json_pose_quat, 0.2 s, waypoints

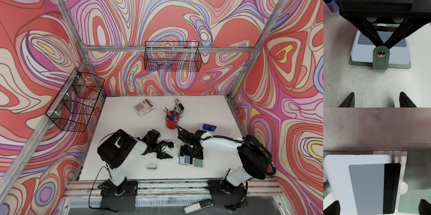R 168 -116 38, -2 1 -100, -17 -99 0, 89. L 192 1 27, -9 -84 -54, -100 9 3, 50. Camera -124 74 888, 63 -1 -77, -2 -100 1
{"right": {"position": [0.168, -0.116, 0.038], "rotation": [0.002, -0.996, 0.085, 0.010], "gripper": 0.089}, "left": {"position": [0.192, 0.001, 0.027], "rotation": [0.362, 0.596, -0.643, 0.315], "gripper": 0.050}}

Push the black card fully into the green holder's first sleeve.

{"right": {"position": [0.170, -0.105, 0.041], "rotation": [0.000, -0.996, 0.094, 0.005], "gripper": 0.090}}
